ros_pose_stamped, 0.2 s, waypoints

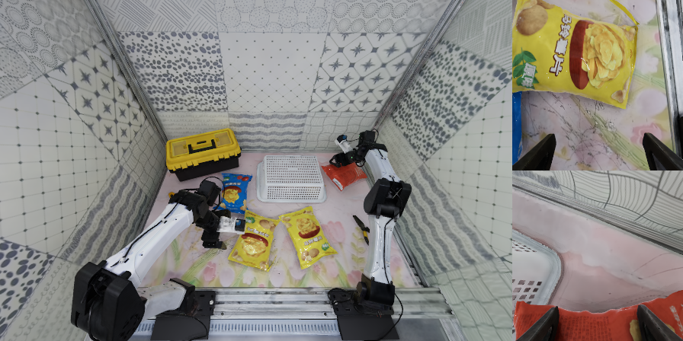R 617 -375 78, 53 30 -79, 44 -90 -4, 74. L 196 169 131, -6 -39 -92, -99 15 1, 86. Camera -41 61 799, 63 0 -78, 0 -100 0
right_pose: {position: {x: 0.6169, y: -0.3752, z: 0.0778}, orientation: {x: -0.923, y: -0.208, z: -0.310, w: 0.094}}
right_gripper: {position: 0.0745}
left_pose: {position: {x: 0.1956, y: 0.1690, z: 0.1311}, orientation: {x: 0.640, y: -0.741, z: 0.130, w: 0.156}}
left_gripper: {position: 0.0857}

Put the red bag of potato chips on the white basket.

right_pose: {position: {x: 0.6188, y: -0.3822, z: 0.0750}, orientation: {x: -0.924, y: -0.207, z: -0.312, w: 0.083}}
right_gripper: {position: 0.0734}
left_pose: {position: {x: 0.1953, y: 0.1688, z: 0.1312}, orientation: {x: 0.640, y: -0.741, z: 0.130, w: 0.157}}
left_gripper: {position: 0.0859}
